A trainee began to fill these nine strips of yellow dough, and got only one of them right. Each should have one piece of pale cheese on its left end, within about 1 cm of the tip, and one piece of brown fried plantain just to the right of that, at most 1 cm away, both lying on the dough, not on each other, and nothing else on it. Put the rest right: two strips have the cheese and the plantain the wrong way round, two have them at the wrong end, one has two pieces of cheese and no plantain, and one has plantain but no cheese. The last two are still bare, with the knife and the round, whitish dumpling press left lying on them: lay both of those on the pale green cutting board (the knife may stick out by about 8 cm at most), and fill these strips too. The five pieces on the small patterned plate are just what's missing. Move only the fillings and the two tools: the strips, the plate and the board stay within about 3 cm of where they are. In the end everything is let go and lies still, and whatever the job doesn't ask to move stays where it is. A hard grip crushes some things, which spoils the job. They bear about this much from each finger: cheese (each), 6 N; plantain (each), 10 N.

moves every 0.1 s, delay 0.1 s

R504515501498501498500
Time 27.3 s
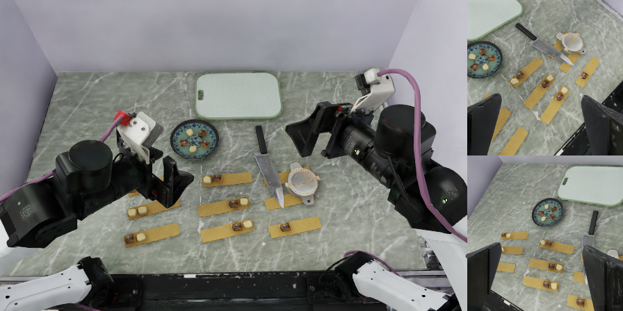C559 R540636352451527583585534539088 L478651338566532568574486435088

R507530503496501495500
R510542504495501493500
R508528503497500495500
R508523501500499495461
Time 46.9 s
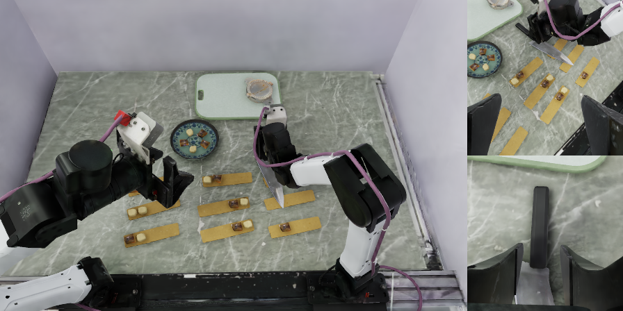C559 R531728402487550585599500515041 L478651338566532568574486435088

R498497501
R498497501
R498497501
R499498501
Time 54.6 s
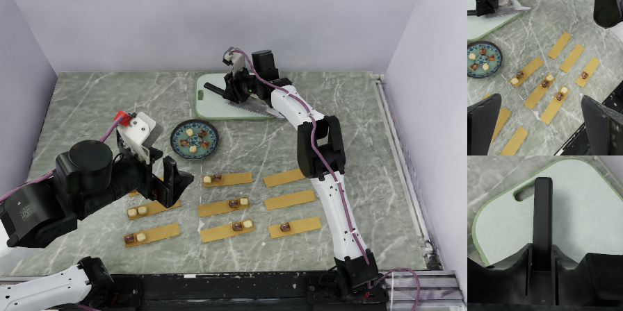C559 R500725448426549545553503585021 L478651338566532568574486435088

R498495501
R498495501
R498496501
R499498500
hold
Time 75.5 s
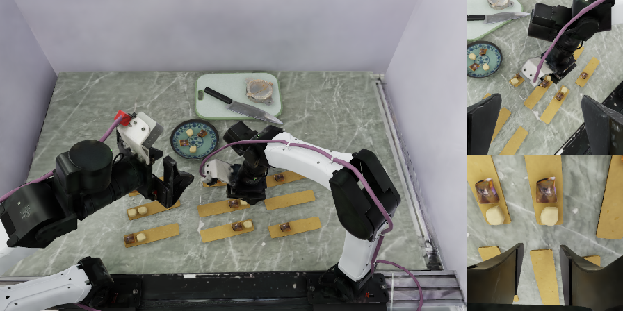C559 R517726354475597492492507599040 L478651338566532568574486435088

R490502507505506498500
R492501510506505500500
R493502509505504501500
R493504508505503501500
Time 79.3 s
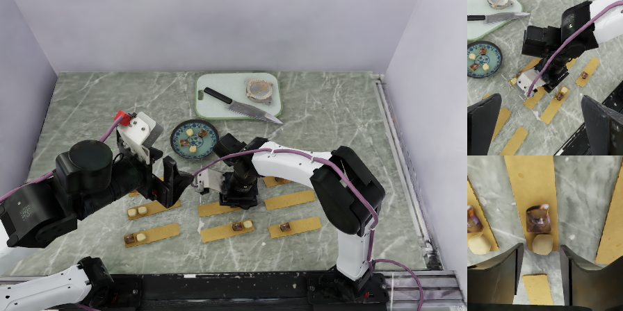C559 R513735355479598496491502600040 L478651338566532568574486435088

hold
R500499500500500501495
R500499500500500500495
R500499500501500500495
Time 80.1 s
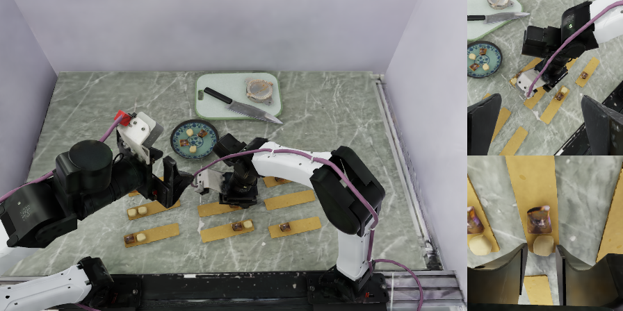C559 R513735355478598496491502600031 L478651338566532568574486435088

R500498501501500500495
R500498501501500500495
R500499501501500500495
R500499501501500500495
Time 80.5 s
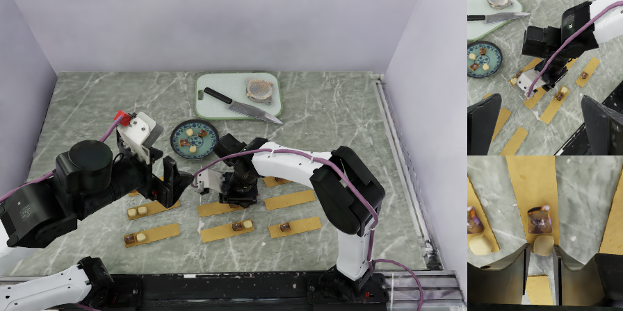C559 R513735355478598496491503600024 L478651338566532568574486435088

R500499500501500500495
hold
hold
hold
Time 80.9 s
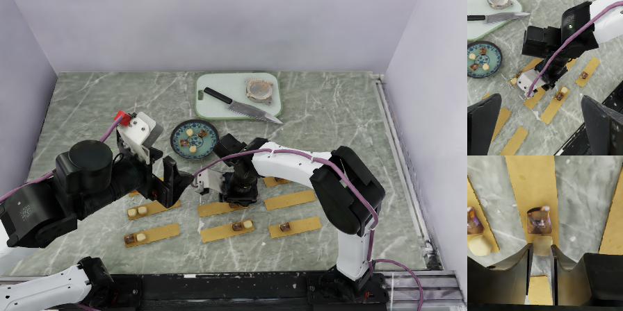C559 R513735355478598496491502600019 L478651338566532568574486435088

hold
R501493500
R501488500
R501479500
R501471501
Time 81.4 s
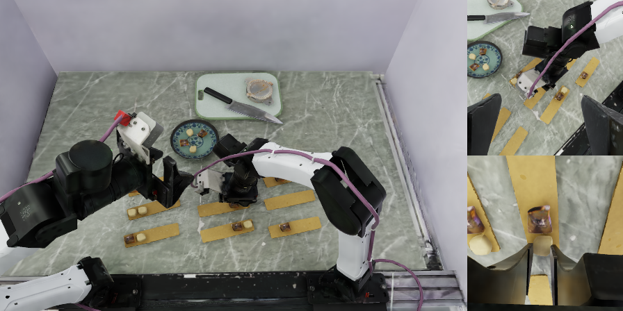C559 R513734355478598496491502600019 L478651338566532568574486435088

R509463501500498500500
R517458502500495501500
R533469500500492500500
R541482499499491500500
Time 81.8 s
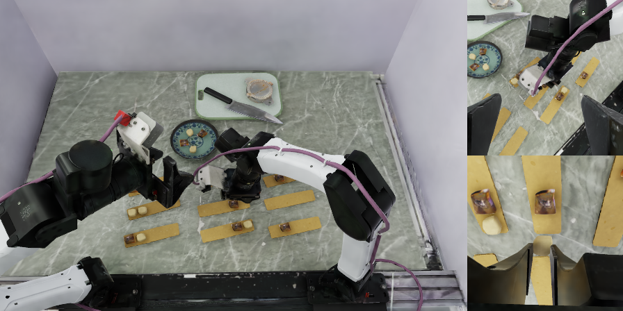C559 R516725354478598497488501599019 L478651338566532568574486435088

R542495498498491499500
R537508493496491498500
R527512493496491499500
R520512495496492501500
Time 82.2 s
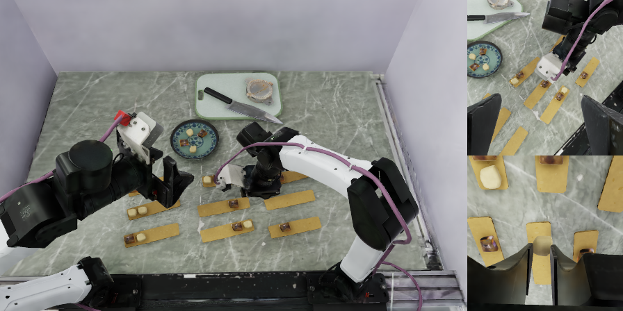C559 R528723355480598496482500598019 L478651338566532568574486435088

R514509497497494502500
R507508500499496503500
R501508501499497503500
R498508502499498503500
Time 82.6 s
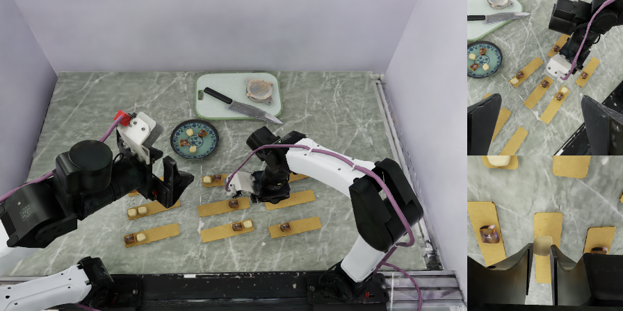C559 R533727353481598493476502597019 L478651338566532568574486435088

R497508502499499503500
R498510502499500503500
R499511500
R498509501498501502500
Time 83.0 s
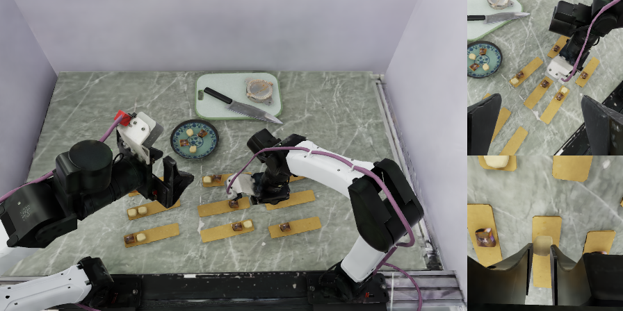C559 R533728353480598494475501597019 L478651338566532568574486435088

R498506502498501502500
R498504502497501502500
R499504500497501501500
R499504500497501501500
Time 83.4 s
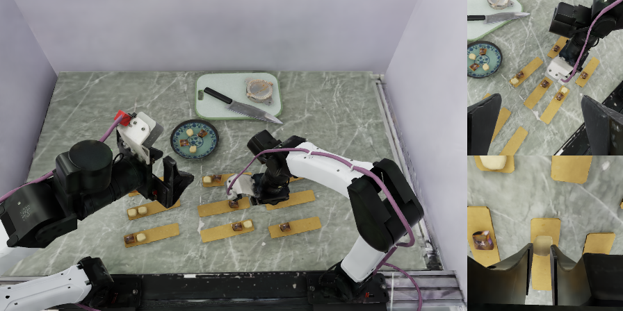C559 R532729354480598495474500597019 L478651338566532568574486435088

R499504500497501501500
R499504500497501501500
R500504500
hold
R498499501
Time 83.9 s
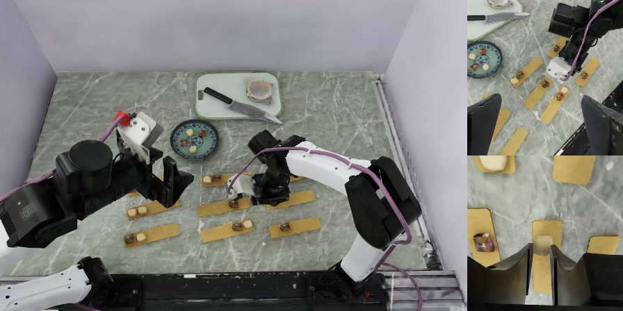C559 R533730353479597492476502597019 L478651338566532568574486435088

R498499501
R499499501
R499499502
R499499502
R499499502
R499498501
R499498501
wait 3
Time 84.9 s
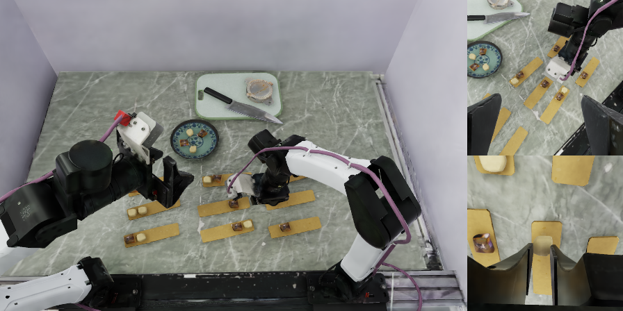C559 R532730354478597492475502597019 L478651338566532568574486435088

hold
R500503500
R500506501
R501509501
R501512501
R502514500
R504515498
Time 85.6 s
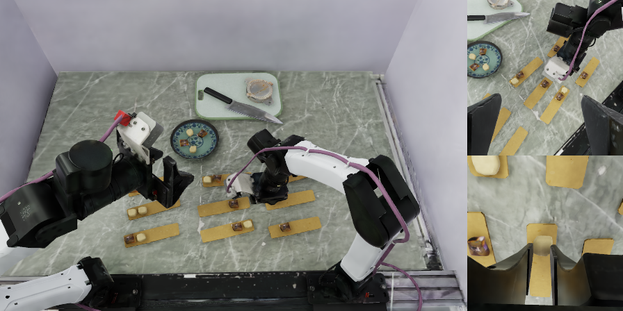C559 R531731355478597493475501597019 L478651338566532568574486435088

R505513497
R506511495
R506509495
R506508494
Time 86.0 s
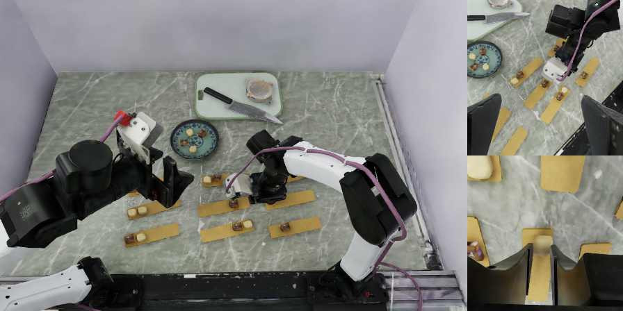C559 R531732356477597494475500597019 L478651338566532568574486435088

R507508494498499498500
R507508494498499498500
R506507495
R504505497
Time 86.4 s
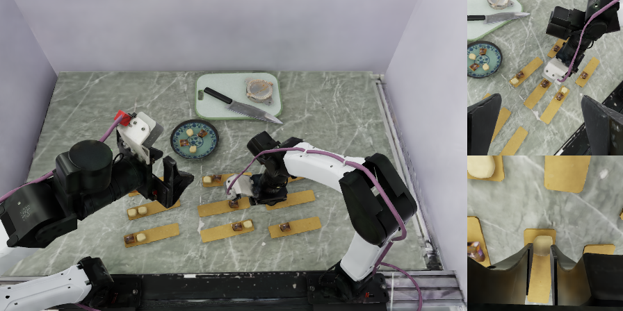C559 R532734355478597493474501597019 L478651338566532568574486435088

R502502499
hold
hold
hold
R501500500500500500521
